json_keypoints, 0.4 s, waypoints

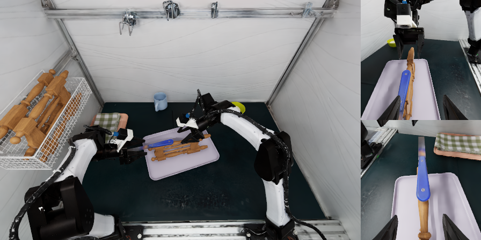R 358 43 181, -19 81 -56, 97 23 0, 58. L 277 205 225, 23 -95 -22, -97 -24 0, 57. Camera -58 59 795, 64 -1 -77, -2 -100 0
{"right": {"points": [381.1, -53.5, 248.2, 320.0, 34.2, 181.2, 395.6, 52.2, 180.8]}, "left": {"points": [249.8, 318.4, 250.8, 240.2, 195.6, 224.7, 314.7, 213.6, 224.9]}}

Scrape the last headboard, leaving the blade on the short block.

{"right": {"points": [376.2, -67.9, 259.4, 312.8, 20.1, 194.8, 388.9, 39.0, 193.4]}, "left": {"points": [249.7, 318.4, 250.9, 239.4, 195.4, 224.7, 315.2, 213.7, 224.8]}}
